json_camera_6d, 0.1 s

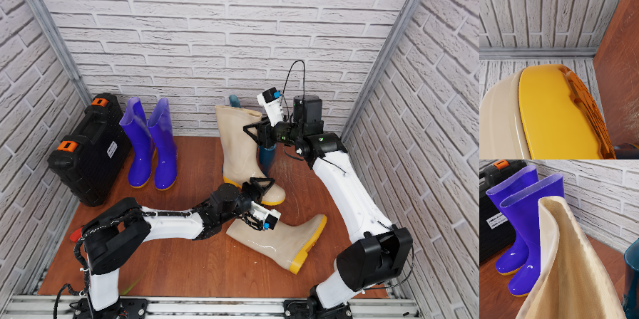R 35 -97 720, -76 -23 61, 64 -43 64, 40. L 94 94 790, 81 -34 47, -10 71 69, 71. Camera 868, 4 -64 -77
{"right": {"position": [0.035, -0.097, 0.720], "rotation": [-0.113, -0.875, -0.471, 0.644, -0.426, 0.636], "gripper": 0.040}, "left": {"position": [0.094, 0.094, 0.790], "rotation": [0.571, 0.611, -0.548, -0.097, 0.713, 0.694], "gripper": 0.071}}

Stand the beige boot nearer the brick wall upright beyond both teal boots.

{"right": {"position": [0.032, -0.099, 0.721], "rotation": [-0.114, -0.870, -0.479, 0.643, -0.433, 0.632], "gripper": 0.000}, "left": {"position": [0.094, 0.096, 0.792], "rotation": [0.570, 0.613, -0.547, -0.105, 0.715, 0.691], "gripper": 0.031}}
